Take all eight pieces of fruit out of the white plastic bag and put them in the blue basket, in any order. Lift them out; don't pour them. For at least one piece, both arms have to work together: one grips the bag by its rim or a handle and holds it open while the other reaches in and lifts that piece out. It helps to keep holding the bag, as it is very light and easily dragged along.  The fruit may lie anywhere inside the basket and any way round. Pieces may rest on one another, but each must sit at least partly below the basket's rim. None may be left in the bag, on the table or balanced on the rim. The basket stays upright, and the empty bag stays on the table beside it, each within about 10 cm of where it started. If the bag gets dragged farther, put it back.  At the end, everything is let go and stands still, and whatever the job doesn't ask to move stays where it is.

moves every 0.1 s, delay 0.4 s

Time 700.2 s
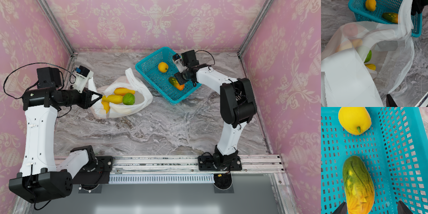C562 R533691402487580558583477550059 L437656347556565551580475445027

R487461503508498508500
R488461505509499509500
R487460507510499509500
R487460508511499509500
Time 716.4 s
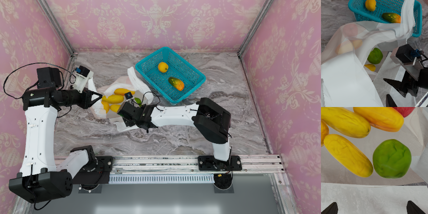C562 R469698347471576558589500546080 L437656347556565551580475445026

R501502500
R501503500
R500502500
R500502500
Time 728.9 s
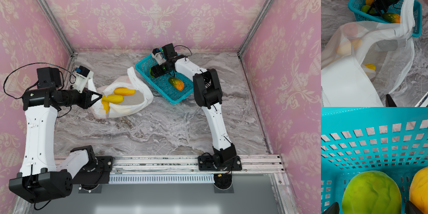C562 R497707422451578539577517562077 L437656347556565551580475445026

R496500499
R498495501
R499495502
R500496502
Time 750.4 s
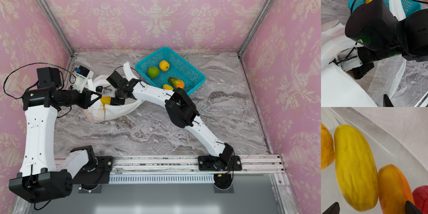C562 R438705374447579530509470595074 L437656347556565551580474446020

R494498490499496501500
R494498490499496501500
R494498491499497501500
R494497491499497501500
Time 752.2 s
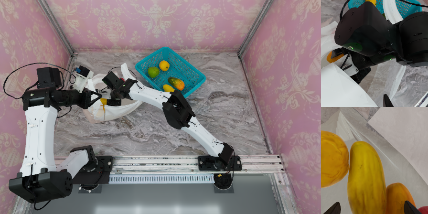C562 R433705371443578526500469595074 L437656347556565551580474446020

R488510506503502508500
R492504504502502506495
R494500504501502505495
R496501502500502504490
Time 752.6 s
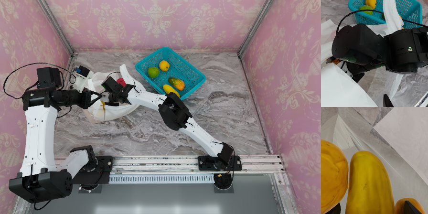C562 R427712371438573528501465594074 L437656347556565551580474446020

R498503501500501502490
R499504501500501502490
R500504500499501501490
R500505500499501501490
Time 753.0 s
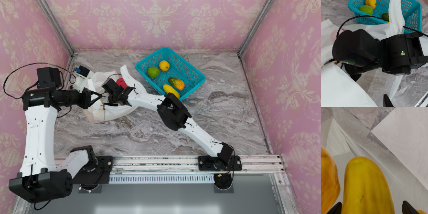C562 R426712372435570530503464593067 L437656347556565551580474446020

R500502500499501501490
R500501501500501500490
R500501500500501500490
R501500500500500500490
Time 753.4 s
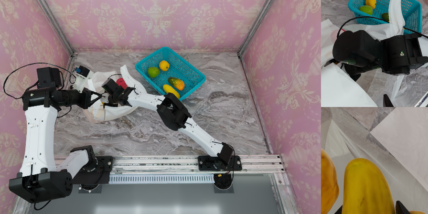C562 R425713372435570530504464593050 L437656347556565551580474446020

R501501500500500500490
R501501500500500499495
R501500500500500499495
R501500500500500499495
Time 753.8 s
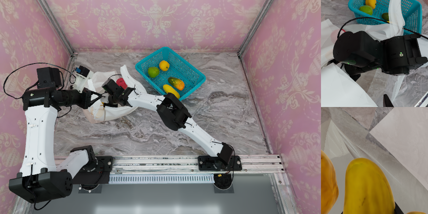C562 R425713372434569530505464593042 L437656347556565551580474446020

R501500500500500499505
hold
hold
R502480500501500501500
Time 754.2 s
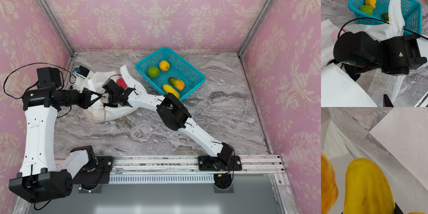C562 R425713372434569530505464593042 L437656347556565551580474446020

R502461500502500503500
R509450496501500501500
R515439493501500499500
R522432489499505501500
R526431485498509503500
R533439476495518507500
R536446471493526510500
R539453467491532513500
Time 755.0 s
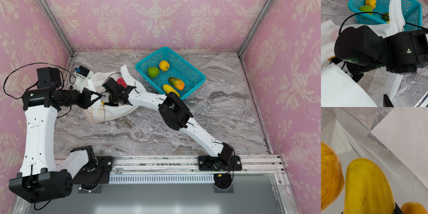C562 R428708371437572529504466594042 L437656347556565551580474446020

R538453470492536517500
R539452474492540519500
R540452476492542519500
R539449478492542519500
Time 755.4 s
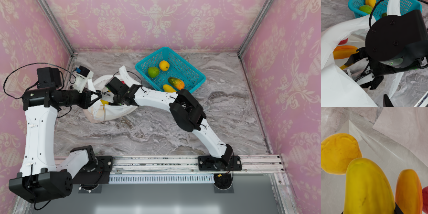C562 R442697359444576533521475595042 L437656347556565551580474446020

R540451478492543519500
R540446480493535514500
R540442483495527510500
R536433488498518506500
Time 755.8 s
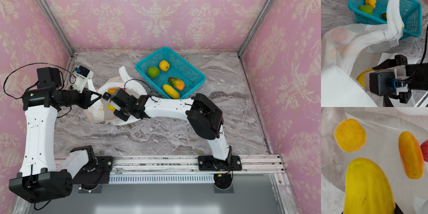C562 R454689346450575544554487583042 L437656347556565551580474446020

R533423492500512504500
R538424502501508503500
R550434509501505501500
R568460522500504498500
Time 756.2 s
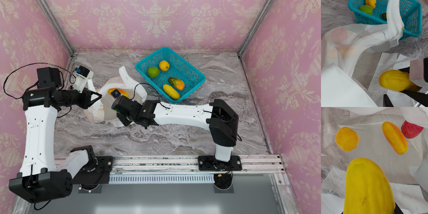C562 R463676338456574551575499566042 L437656347556565551580474446020

R577478532500502497500
R575496541498500495500
R567508542497497494500
R552513547494495493500
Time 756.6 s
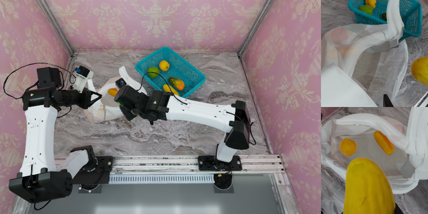C562 R471659339456573553578501563042 L437656347556565551580474446020

R544517549492493491500
R535518555491491490500
R527521559490490489500
R525522561490490489500
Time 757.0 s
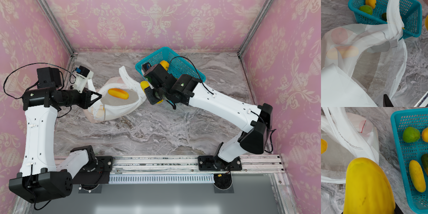C562 R498659357465578551583500556042 L437656347556565551580474446020

R526522561490491489500
R522525556490491489500
R518528551489492489500
R508534538490492490500
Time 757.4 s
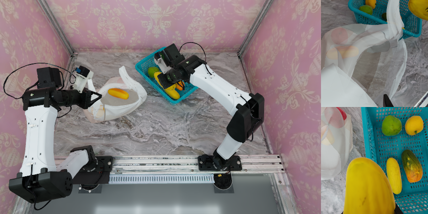C562 R509668379475588541582497557042 L437656347556565551580474446020

R501537528490494491500
R491541518491495492500
R485542516492496493500
R485541511494497494500
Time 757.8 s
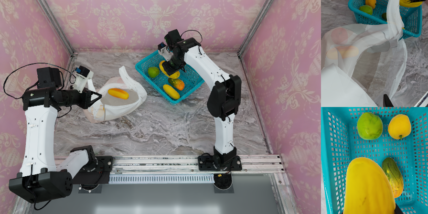C562 R515679401483593531580494560042 L437656347556565551580474446020

R486539506495497494500
R493529500497498495500
R497518501500499497500
R501512501
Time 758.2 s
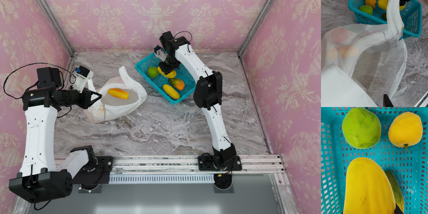C562 R510695409487597523577495563042 L437656347556565551580474446020

R501512503
R499503505503500500500
R498493507505499501500
R498488505504499501522
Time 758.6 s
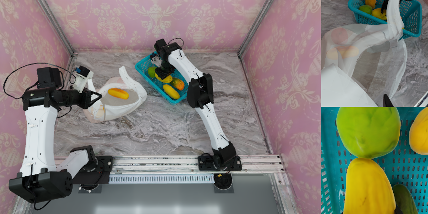C562 R508706407492598516576496565042 L437656347556565551580474446020

R499489504504499501522
R499489503503499501514
R500489502
R500488502
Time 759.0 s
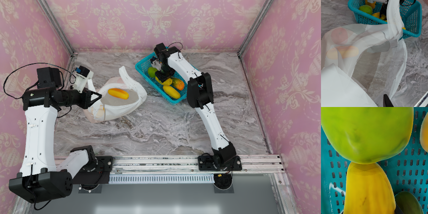C562 R508710408492598517576495565049 L437656347556565551580474446020

R500489502
R500489501
R500489501
R500489501
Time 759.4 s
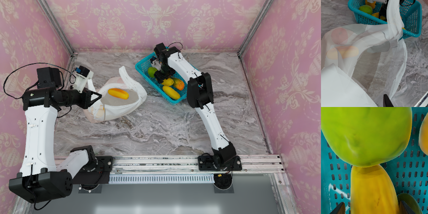C562 R508711408492598517576495565063 L437656347556565551580474446020

R500490502
R500494501
hold
hold
hold
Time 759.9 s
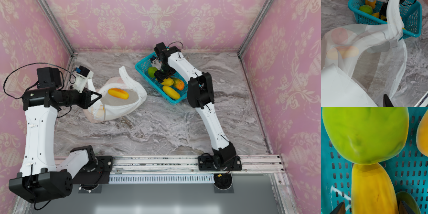C562 R508709408491598518576495565063 L437656347556565551580474446020

hold
R500490501501501500500
R501479501
R504450499504501503500
R508428495506501504500
R521427480505501505500
R529426471506501506500
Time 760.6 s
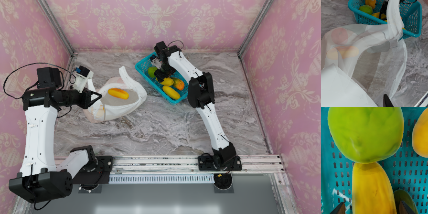C562 R508707409491598520576494565063 L437656347556565551580474446020

R526437460506501507500
R516445463508501510500
R494463458509501512495
R479475452509501514495
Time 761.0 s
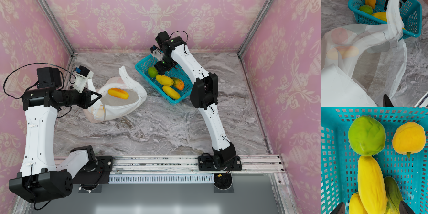C562 R510687406488596526576492565063 L437656347556565551580474446020

R463481443510502515490
R454478441512503517490
R452476444513505518490
R454477449512507518490
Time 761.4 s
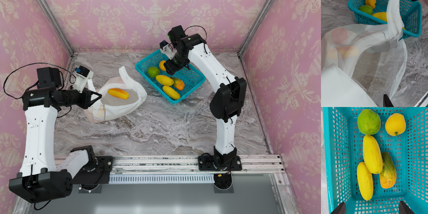C562 R517668388481592535577492563059 L437656347556565551580474446020

R451486459510508515490
R448495467508509512490
R441501480505510508490
R437505489503510505490
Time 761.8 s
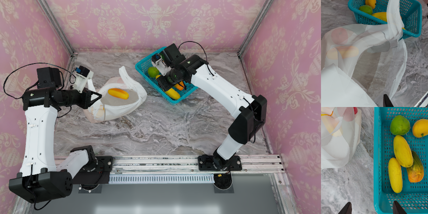C562 R503661363466584543575496566044 L437656347556565551580474446020

R432510500502510503490
R429513505501509503493
R440523507501508503500
R450532507501507502500
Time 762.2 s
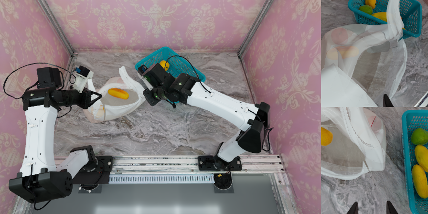C562 R486659349460578548575498566029 L437656347556565551580474446020

R468543502502506502500
R476546499503505504500
R486550494504504506510
R492553492505503506510
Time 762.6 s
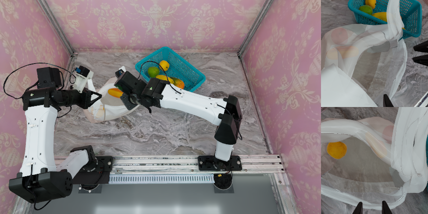C562 R466665348462578550578498563022 L437656347556565551580474446020

R492550497505503507540
R489542503505503509540
R481536518503503507540
R478540527500502503521
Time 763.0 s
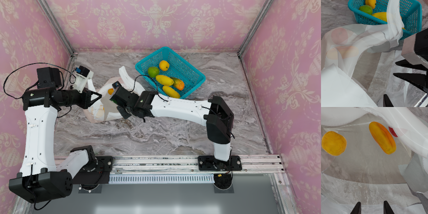C562 R464683345464578551578495562031 L437656347556565551580474446020

R475542540497501496510
R475537548494499493500
R474523551495497492500
R478517546495494491500
